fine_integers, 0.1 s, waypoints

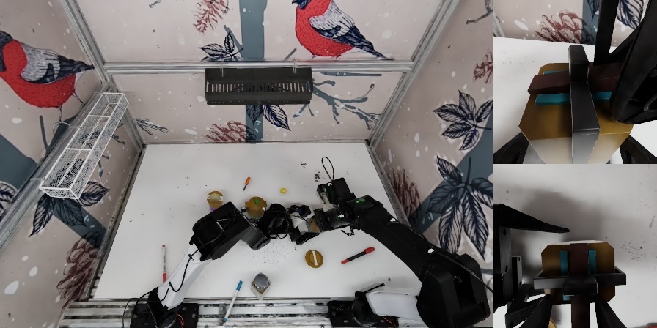R 268 -221 93, 32 8 -94, 20 -98 -1, 40. L 292 -194 32, 19 -95 -25, -98 -20 1, 86. Camera -119 49 883, 64 0 -77, -1 -100 -1
26752,-22109,9335,-30342,-3098,-5122,3964,29199,-19372,3160,15559,-12653,12046,8592

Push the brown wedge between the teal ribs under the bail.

25755,-22519,10741,-30442,-3130,-5017,4006,28696,-18097,3493,15560,-12622,12090,8616
